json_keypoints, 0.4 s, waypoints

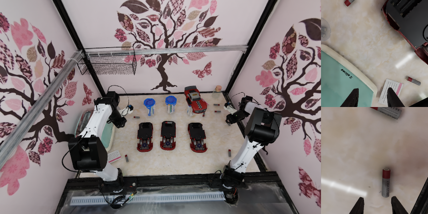R 381 -453 58, 28 9 -95, 33 -94 1, 36. L 310 304 181, 18 0 -98, -70 -70 -13, 40. Camera -150 49 860, 65 0 -76, -3 -100 -3
{"right": {"points": [347.4, -464.0, 172.5, 372.1, -426.6, 57.7, 390.7, -479.5, 58.2]}, "left": {"points": [288.2, 304.1, 299.3, 288.8, 282.9, 177.5, 330.6, 324.7, 185.0]}}

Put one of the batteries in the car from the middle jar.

{"right": {"points": [355.3, -477.5, 173.2, 377.6, -440.5, 57.7, 395.0, -494.6, 57.8]}, "left": {"points": [288.0, 304.0, 299.4, 288.8, 283.0, 177.7, 330.1, 324.3, 185.1]}}
